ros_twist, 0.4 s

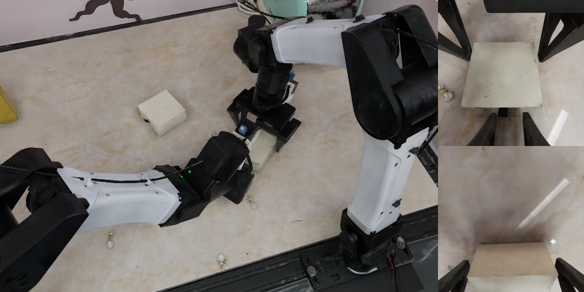R 292 -219 32, -10 11 -99, -80 -60 2, 94. L 233 -156 27, 45 -59 -67, -79 -61 0, 31. Camera -107 -4 700, 50 -16 -85, -29 -96 0

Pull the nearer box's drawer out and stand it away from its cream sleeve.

right_twist: {linear: {x: 0.001, y: 0.000, z: 0.002}, angular: {x: 0.00, y: 0.00, z: 0.00}}
right_gripper: {position: 0.094}
left_twist: {linear: {x: 0.000, y: -0.001, z: 0.000}, angular: {x: 0.00, y: 0.00, z: 0.00}}
left_gripper: {position: 0.031}
